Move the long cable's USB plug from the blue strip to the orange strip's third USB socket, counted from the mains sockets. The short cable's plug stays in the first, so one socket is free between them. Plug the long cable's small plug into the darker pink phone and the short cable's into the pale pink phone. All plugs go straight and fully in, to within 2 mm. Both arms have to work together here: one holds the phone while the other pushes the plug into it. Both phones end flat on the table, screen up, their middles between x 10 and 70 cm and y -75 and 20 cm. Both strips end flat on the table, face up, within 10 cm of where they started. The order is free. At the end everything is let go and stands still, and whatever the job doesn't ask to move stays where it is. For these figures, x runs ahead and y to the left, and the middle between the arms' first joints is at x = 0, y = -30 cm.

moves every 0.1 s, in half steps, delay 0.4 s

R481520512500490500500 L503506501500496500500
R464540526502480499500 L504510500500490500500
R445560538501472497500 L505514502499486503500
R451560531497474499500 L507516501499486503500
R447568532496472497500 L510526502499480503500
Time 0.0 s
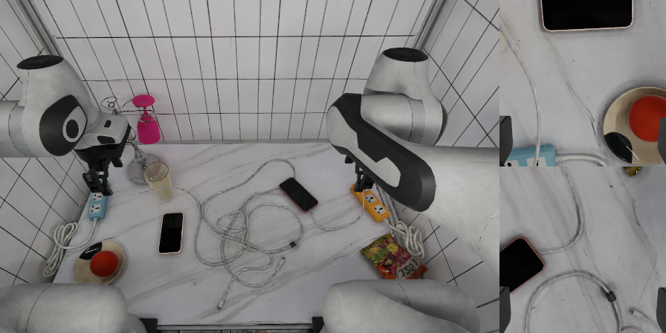C551 R564648363502600500501500400085e561566245 L409650364499600499502499400085e410564246

R446572535497470499500 L513536502499474503500
R440576541497468499500 L513544502499468503500
R451564531497474499500 L513540502496474502500
R450566533496472500500 L513540502496472502500
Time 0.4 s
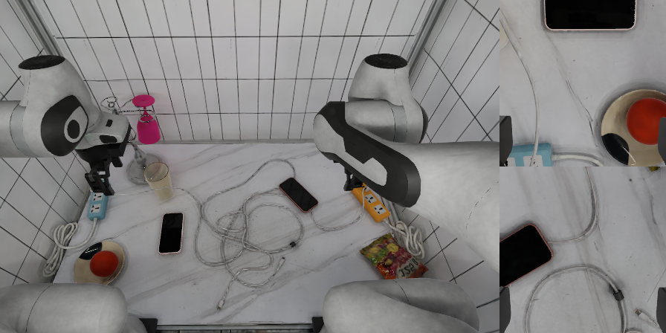C551 R558653368503600502511502401085e563563250 L410650364499600499507499400085e410564246

R447568537497470499500 L514540504496470502500
R441572542497466499500 L515544503498466501500
R449562536497474499500 L513538502498474501500
R447564537497472499500 L513540502498472501500
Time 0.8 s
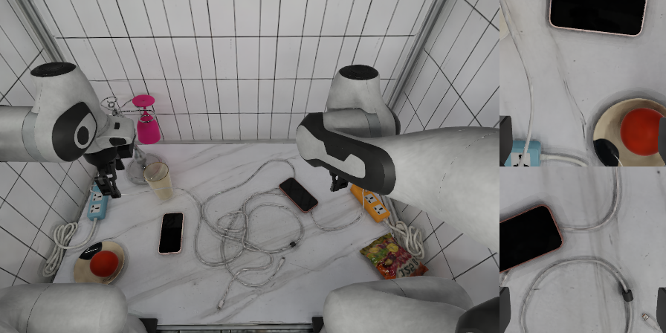C551 R551661373504600503525502403085e563560259 L411654364497600499519500402085e412564247

R445564542497470499500 L513540502498470501500
R440568550497466499500 L515544503498466501500
R452558541496472497500 L513538502496472502500
R449562545496472497500 L513540502496472502500
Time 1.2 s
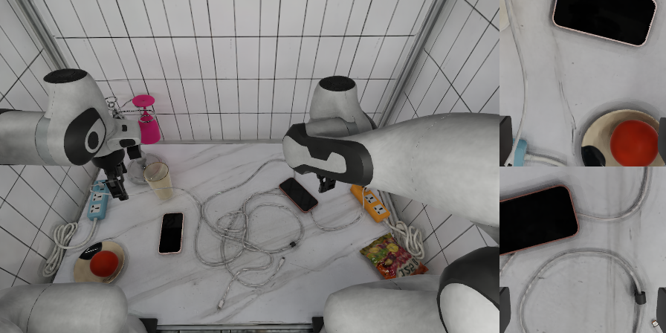C551 R543670377504600504538502407085e562558268 L413658365496600499532500405085e413563250

R447566546498470496500 L513542502496470502500
R441572551498466496500 L515546503496466502500
R450562542498472496500 L513540502497472499500
R448566543498472496500 L514540501497472499500
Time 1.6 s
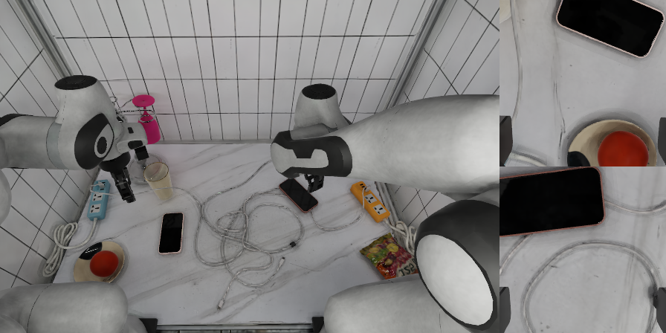C551 R537676381504600504549502413085e561557278 L414661365495600498543500410085e415562251

R445568547498470496500 L514540501496470500500
R441574551498466496500 L515544503496466500500
R450562542497472499500 L513538502496472500500
R465546532495434496500 L515546503496466500500
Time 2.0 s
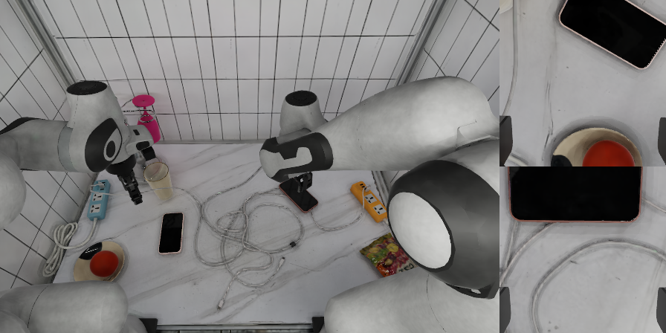C551 R530684387504600505560502420085e558557289 L416665365494600497555500416085e416561255

R482530521495396494500 L518554504496458502500
R491516514494370492500 L522562504495450503500
R496508509495396496500 L519552501494462501500
R497508508495388494500 L520554503494462501500
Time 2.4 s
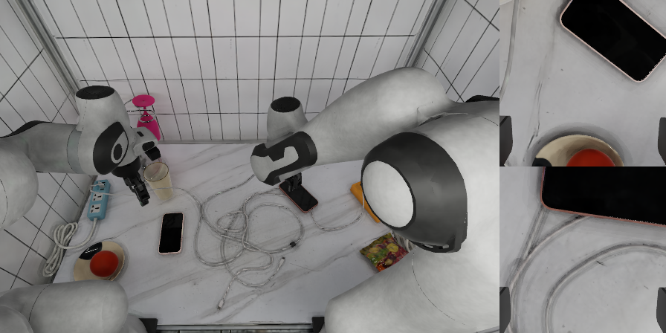C551 R522692392505600506573500431085e554559301 L418669366494600495567500426085e418560259

R499508507495374494500 L521556505496456500500
R501508506494360492500 L523560506496450500500
R502508508495392494500 L520550503496462500500
R502508508495386494500 L520552503493460499500
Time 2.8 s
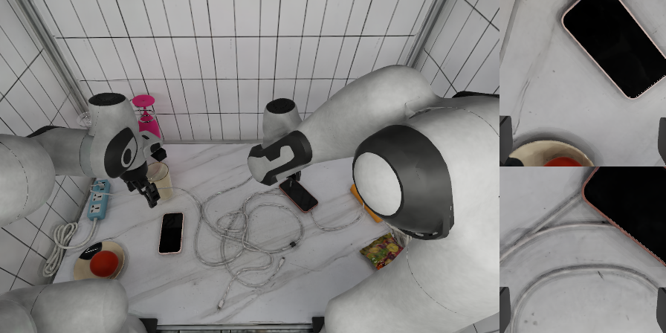C551 R520694393505600506598497479085e553560305 L420675366493599492580501440085e419559264

R501508506495374494500 L522554504493456499500
R501510506494360492500 L526558507493450499500
R501510506495390494500 L522548507495462498500
R503510505495394494500 L523546508494464497500
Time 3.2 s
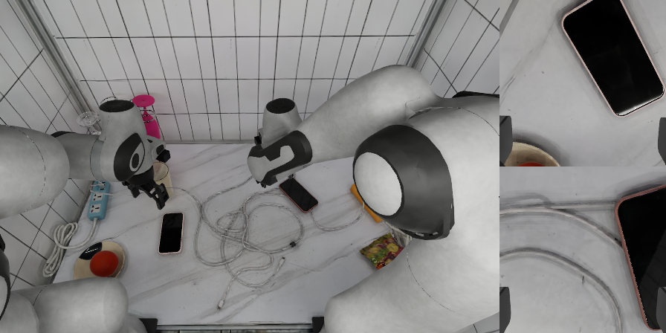C551 R520694394504600506594494533085e553560305 L422681366494599490590501455085e419558270

R501510506495418496500 L518536509494470497500
R501510506496446497500 L518536509494470497500
R500510504497470499500 L520536508495470498500
R500510504499486498500 L520536508495472498500
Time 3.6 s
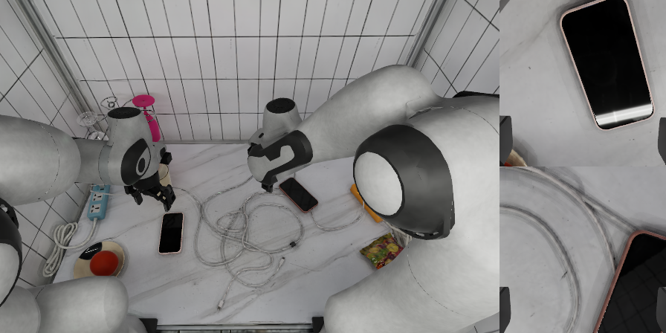C551 R520694394504600506553493584085e554560305 L425688366495599487597501476085e419557277

R500510504499492498500 L520534508495474498500
R500510504 L517528507496478497500
R500510504 L517528507496480497500
R501510506 L516528505496480497500
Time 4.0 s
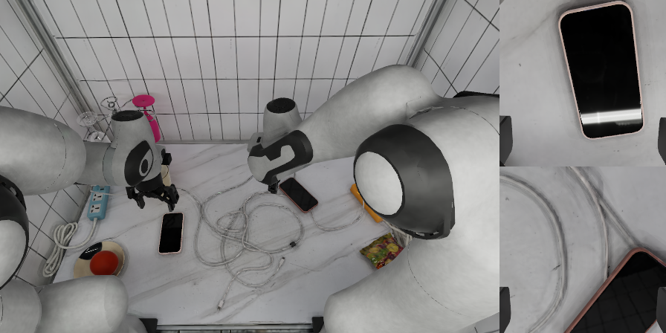C551 R520694394504600505529494595085e554560305 L426691367497599485599501489085e419557282

R501508506 L516528505496480497500
R500504504 L514522504495484496500
L512518505495488496500
L510514506496492497500
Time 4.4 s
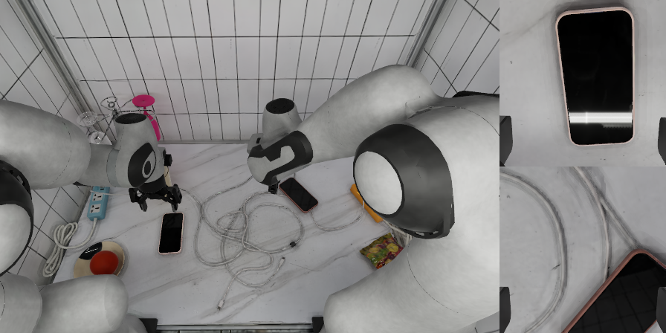C551 R520695394504600505527494596085e554560305 L427694367498599484600501499085e418557286

L509512504498494496500
L509510504
L508510503
L507508501
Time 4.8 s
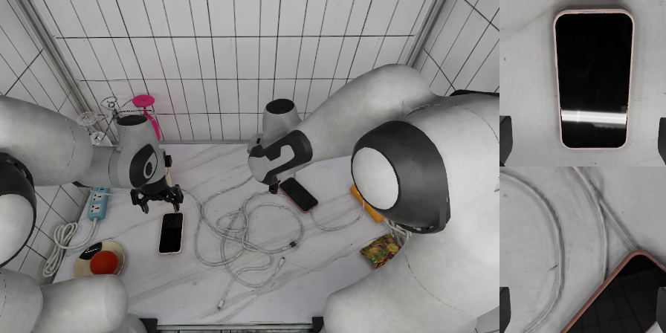C551 R520696395504600505526494596085e554561307 L428696367500599484600501504085e418557288

L505508502
L504504503
hold
hold
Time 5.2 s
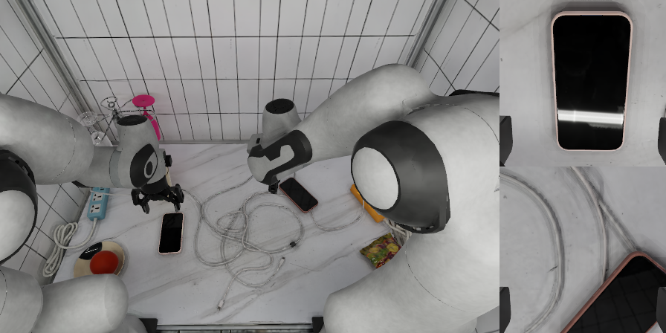C551 R520695395504600505526494596085e553561307 L429697368501599483600500506085e417557290

hold
hold
hold
R476502484499488503500
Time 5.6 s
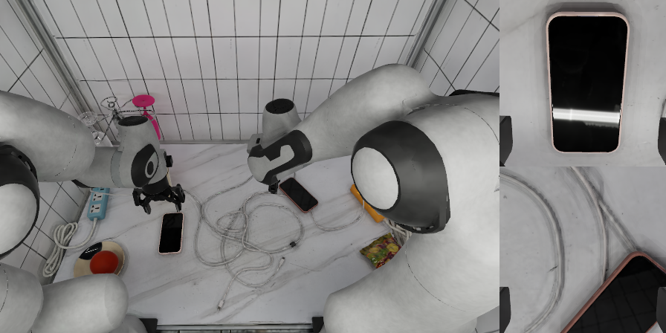C551 R520695395504600505526494596085e553561307 L429698368502598483600500507085e417557291

R449506468498476505500
R438508460497472508500
R426512449497468511500
R422514442497464511500
R431514446497468508500
R429514442497466508500
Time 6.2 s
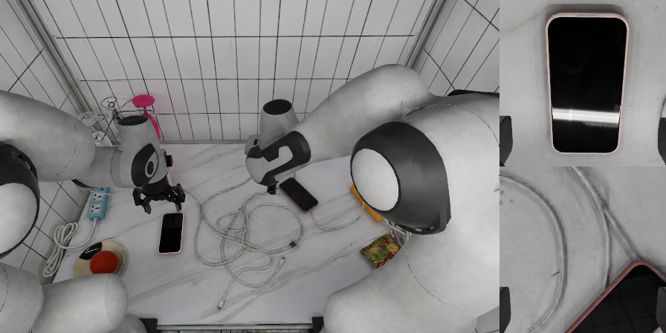C551 R517695394503600505520494598085e553561306 L429698368502598483600500507085e417557291

R426514442497464511500
R435512446497468511500
R437514440497466511500
R438516433497464511500
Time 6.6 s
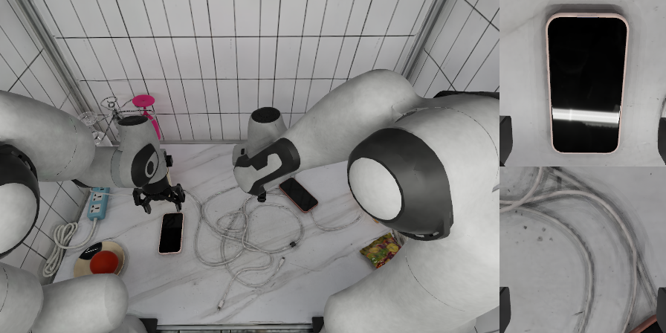C551 R506697387499600504503496600085e551561306 L429698368502598483600500507085e417557291

R448514439496468509500
R449514429496466509500
R451514424496464509500
R462512432497470508500
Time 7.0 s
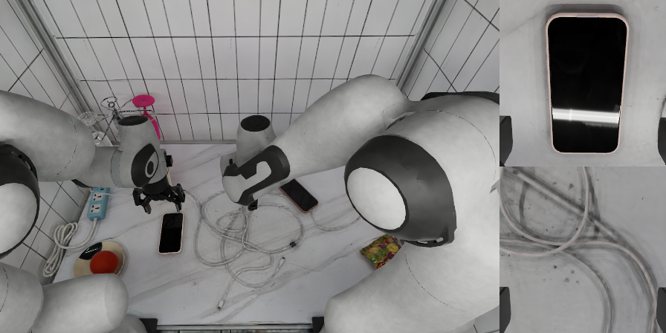C551 R496698380494600503486496599085e549561305 L429698368502598483600500507085e417557291

R466510423495466507500
R470508414495462507500 L500500496
R480504427495470507500 L500500496
R484504418494468505500 L500500496
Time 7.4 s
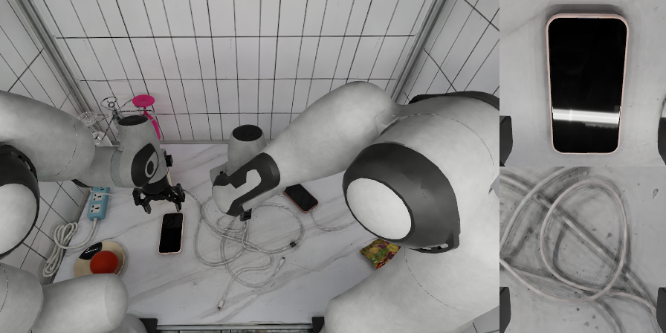C551 R487700371489599499469497595085e548561303 L429697368502599483600500507085e417557291

R487502412494466505500 L500500496
R491502419496468505500
R495502410493466504500
R499500403493466504500
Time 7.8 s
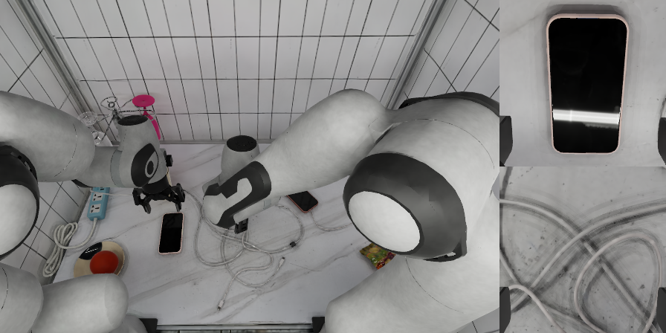C551 R482702361487599494453499588085e546561301 L429697368502599483600500507085e417557291

R503500406493468504500
R504500401493466504500
R504498396491464505500
R505498402491466505500
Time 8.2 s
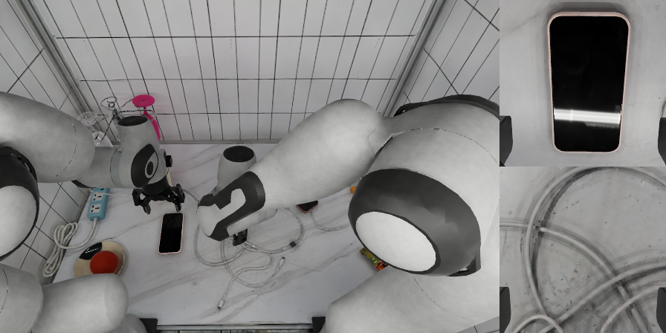C551 R479703350485598489439499579085e546560298 L429697368501599483600500507085e417557291

R504498401491466505500
R503498403493466504500
R503498406493468504500
R506498429494478501500
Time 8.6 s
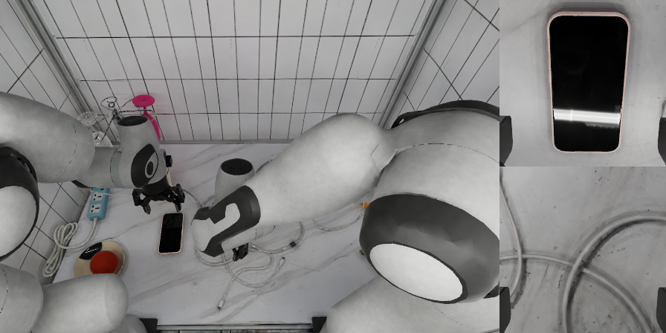C551 R478704337485598484426500567085e546559293 L429697368501599483600500507085e417557290

R506496438492480502500
R508496446493484504500
R508498451493484504500
R509498452493484504500
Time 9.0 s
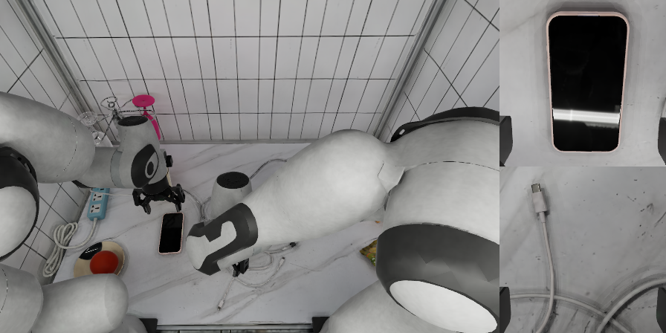C551 R477704325487597479416500554085e546558288 L429697368501599483600500507085e417557290

R507498458495486503500
R507498462495488503500
R507498467496488502500
R508498469496490502500
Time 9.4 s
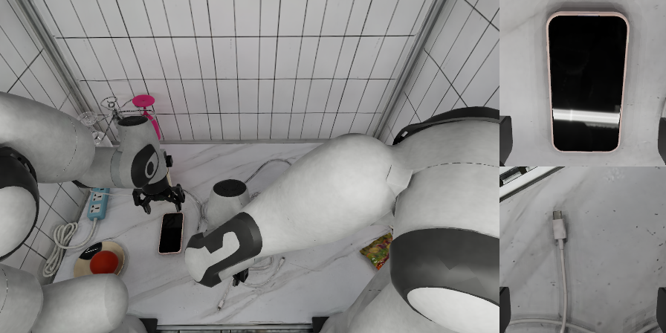C551 R477704319488596476412500548085e548558288 L429697368501599483600500507085e417557290

R507500471496490502500
R508500476496492502500
R509500482497494504500
R509498486
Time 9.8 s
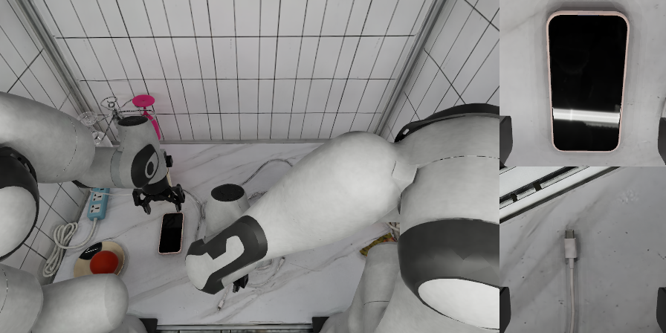C551 R476704314489596474410501543085e549558289 L429697368501598483600500507085e417557290

R510498488
R510498488
R508498489
R507498492
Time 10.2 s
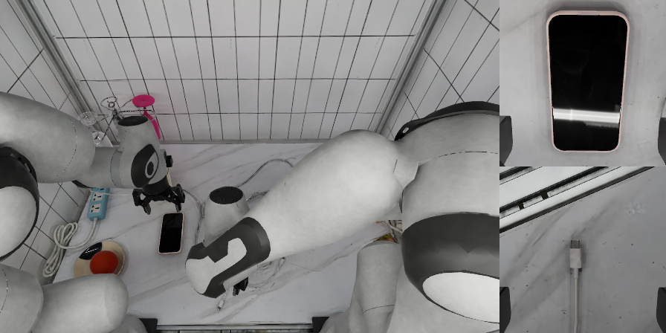C551 R476705313489596473408501540085e550558290 L429697368501598483600500507085e417557290

R503500494
R501500497
hold
hold
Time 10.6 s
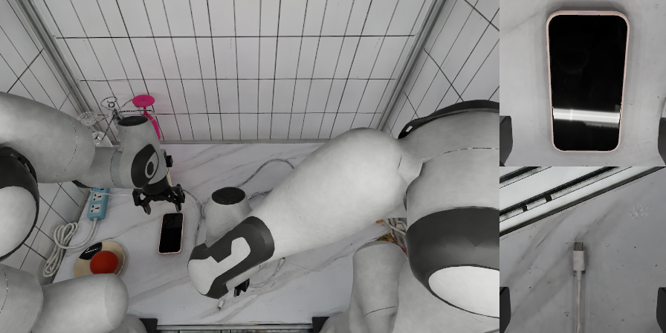C551 R477704312489596473408500539085e551558291 L429697368501598483600500507085e417557290

hold
hold
R499510498499500498460 L499514498
R497520495499500498460 L500528496
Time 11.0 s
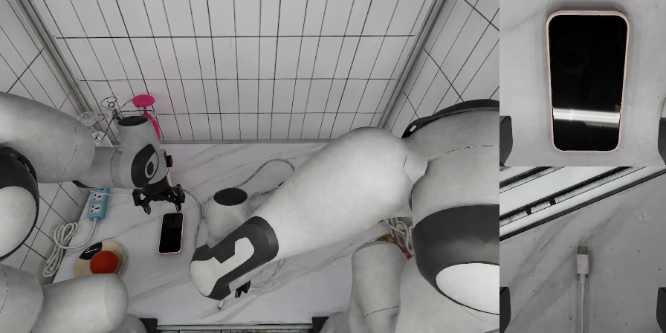C551 R477704311488595472408500539085e553558291 L429697368501598483600500507085e417557290

R495526491501500497460 L503554492
R494534489502500499460 L503554494
R493544488504500498460 L503568494
R495542491504500498468 L504560498
